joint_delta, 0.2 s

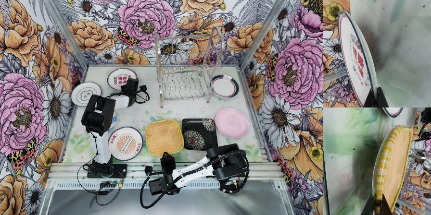R joints 104 107 57 -45 57 4, 70 1 66, 83 14 -54, 52 14 84, 10. L joints -17 115 63 7 -31 67, 491 246 64, 74 31 -60, -57 -18 -80, 5. Camera -153 30 951, 50 -1 -87, -1 -100 1

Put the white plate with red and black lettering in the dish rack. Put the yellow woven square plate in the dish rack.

R504484510480535517490 L496477507494490488495
